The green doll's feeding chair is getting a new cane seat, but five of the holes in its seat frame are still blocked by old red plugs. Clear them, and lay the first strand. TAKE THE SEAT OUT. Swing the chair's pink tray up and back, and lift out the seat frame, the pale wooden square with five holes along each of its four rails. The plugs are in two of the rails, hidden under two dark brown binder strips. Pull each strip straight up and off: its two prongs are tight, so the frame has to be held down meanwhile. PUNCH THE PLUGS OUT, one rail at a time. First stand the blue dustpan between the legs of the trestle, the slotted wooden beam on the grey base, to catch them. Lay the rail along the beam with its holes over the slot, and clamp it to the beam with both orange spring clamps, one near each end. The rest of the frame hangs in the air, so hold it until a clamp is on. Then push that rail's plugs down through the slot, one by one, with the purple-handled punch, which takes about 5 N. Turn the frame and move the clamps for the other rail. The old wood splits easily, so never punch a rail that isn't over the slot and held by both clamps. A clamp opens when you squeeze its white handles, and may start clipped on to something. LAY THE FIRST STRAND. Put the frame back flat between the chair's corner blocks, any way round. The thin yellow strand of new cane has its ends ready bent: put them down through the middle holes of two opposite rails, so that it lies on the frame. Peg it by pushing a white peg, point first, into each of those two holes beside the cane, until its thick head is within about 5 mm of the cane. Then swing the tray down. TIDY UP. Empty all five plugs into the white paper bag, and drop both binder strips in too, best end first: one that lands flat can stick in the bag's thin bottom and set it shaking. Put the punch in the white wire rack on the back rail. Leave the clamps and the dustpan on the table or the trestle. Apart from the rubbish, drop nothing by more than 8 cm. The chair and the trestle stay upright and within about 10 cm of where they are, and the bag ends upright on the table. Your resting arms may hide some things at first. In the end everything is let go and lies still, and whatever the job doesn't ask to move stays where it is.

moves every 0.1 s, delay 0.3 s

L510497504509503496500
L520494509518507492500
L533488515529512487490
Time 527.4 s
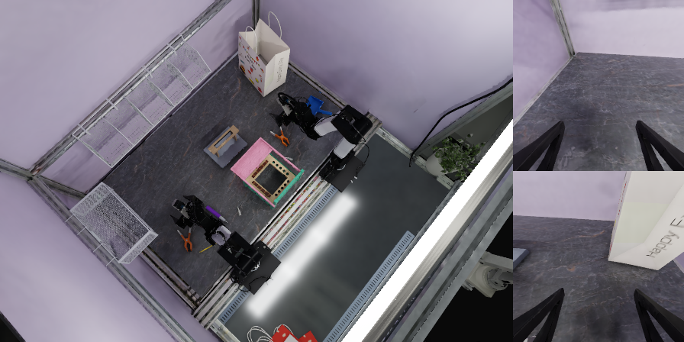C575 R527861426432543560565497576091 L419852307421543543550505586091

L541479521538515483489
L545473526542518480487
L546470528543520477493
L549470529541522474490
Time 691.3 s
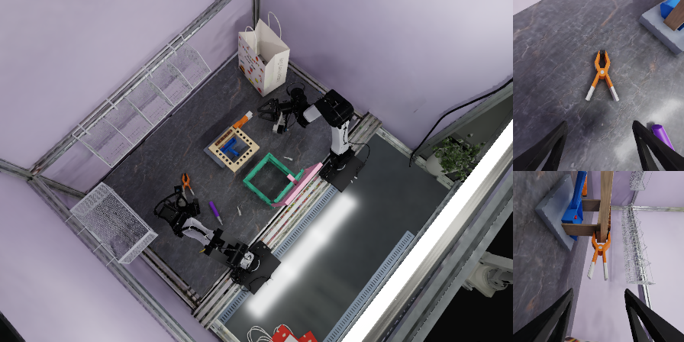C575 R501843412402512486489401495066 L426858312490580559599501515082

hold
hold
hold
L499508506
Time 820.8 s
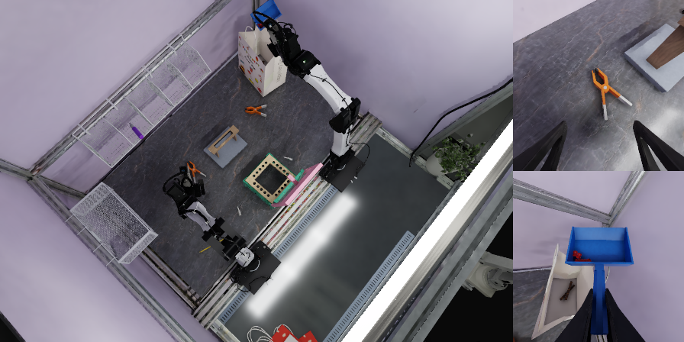C575 R526780469476539589581457540015 L430856334491575565599501512084

R495508498506491464490
R494512498506491461490
R494517498505491460490
R494520498505492459490
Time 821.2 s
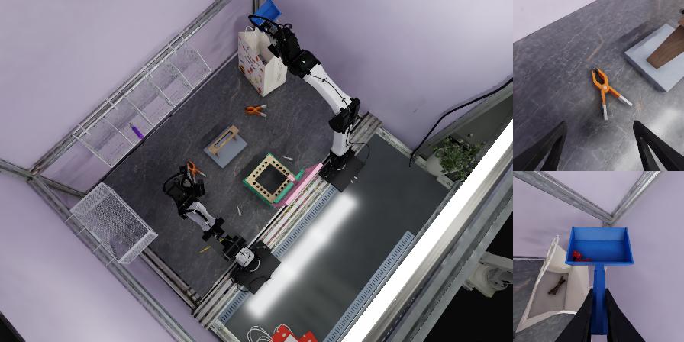C575 R527778468481540590563435542015 L430856334491575565599501512084

R495523497505492458490
R495526497505492458490
R495525497505492458490
R495518497507491460490
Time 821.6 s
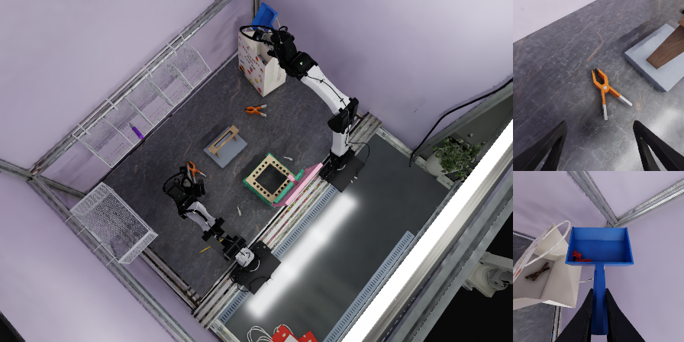C575 R527779467488540591537417542015 L430856334491575565599501512084

R496511496508491462490
R496509496508491463490
R498505494509492463490
R499501494510492464490
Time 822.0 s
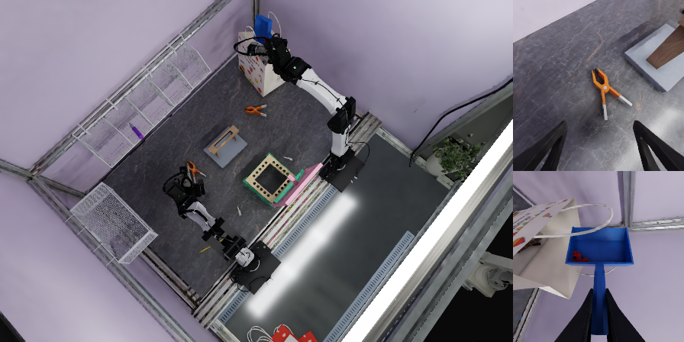C575 R525786467496542591499409542015 L430856334491575565599501512084

R500500493510492464490
R500498493510491464490
R500497493509492466490
R500497493508493468490
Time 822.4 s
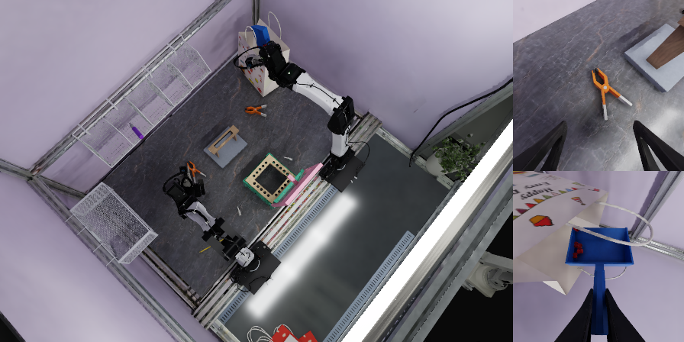C575 R523791465502538592464414536015 L430856334491575565599501512084

R500495495507494475490
R500496496505496481490
R501494497504497488490
R501493496503498493490
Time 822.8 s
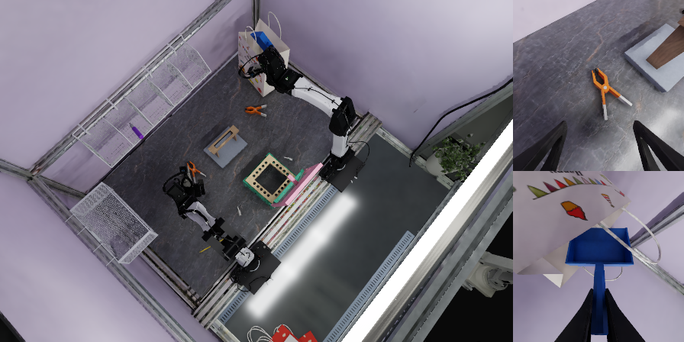C575 R521792464505531595435428527015 L430856334491575565599501512084

R501495496502499495490
R501496496501499496490
R500497496501499497490
R500498496
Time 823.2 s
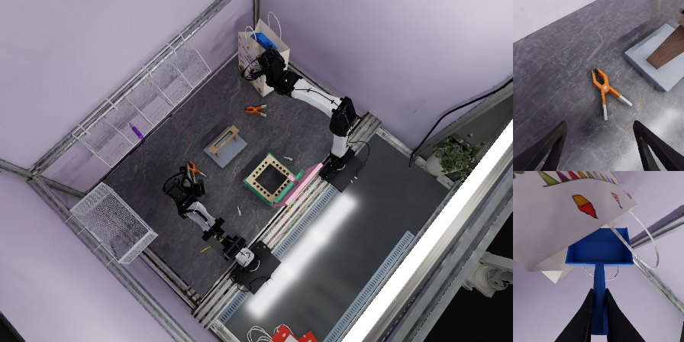C575 R521791464505529596431432524015 L430856334491575565599501512084

R500499497
hold
hold
hold
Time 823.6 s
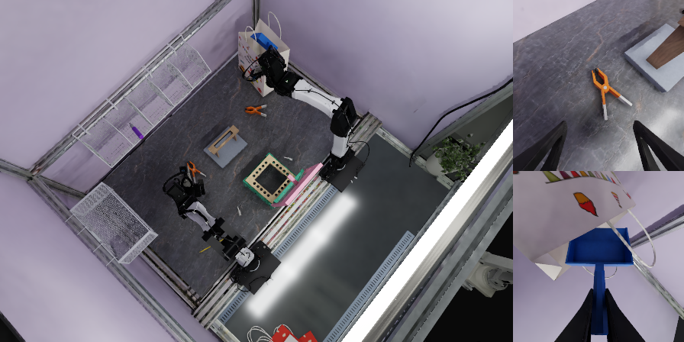C575 R521790463505528596429433523015 L430856334491575565599501512084

hold
hold
hold
hold
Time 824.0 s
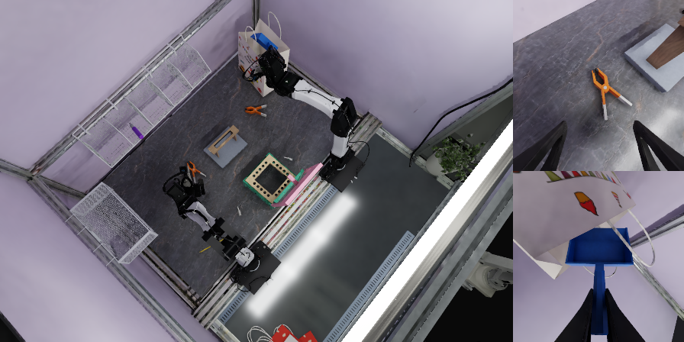C575 R521790463505528596429433523015 L430856334491575565599501512084

hold
hold
hold
hold
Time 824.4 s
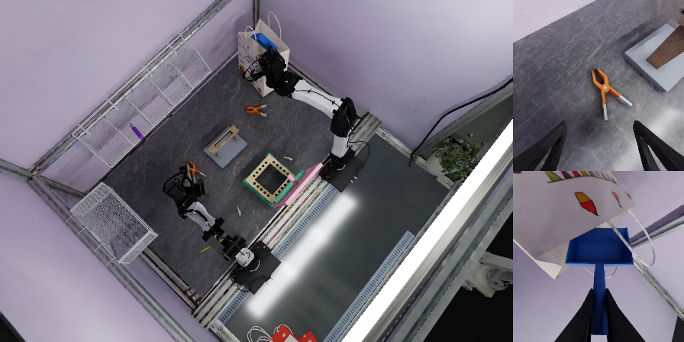C575 R521790463505528596429433523015 L430856334491575565599501512084

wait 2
R502497503498502509490
R504493505496505518490
R505488508494507531490
R503483509493509540490
R502487511492509543490
R500496511490508541490
R497505510489507536490
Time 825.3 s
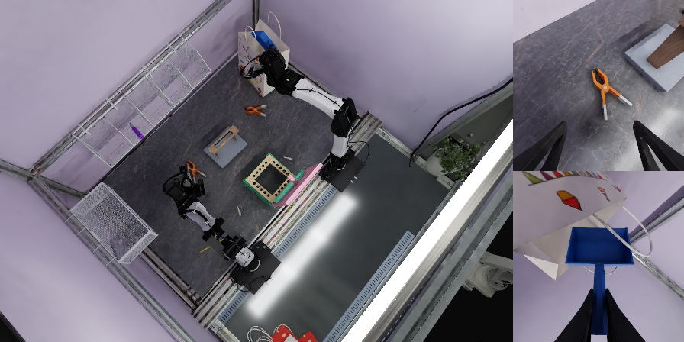C575 R523785463503530595448419527015 L430856334491575565599501512084

R496509509489505532490
R496507509489506535490
R497502510489507539490
R497499511490507538490
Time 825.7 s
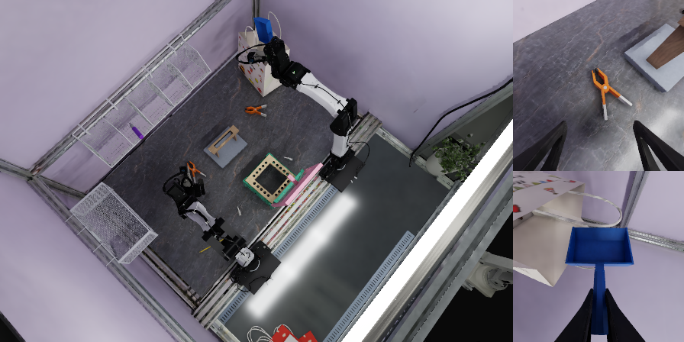C575 R526780465499535594485407534015 L430856334491575565599501512084

R496499510490506535490
R496502509490506535490
R494503509489506537490
R495504509489507542490
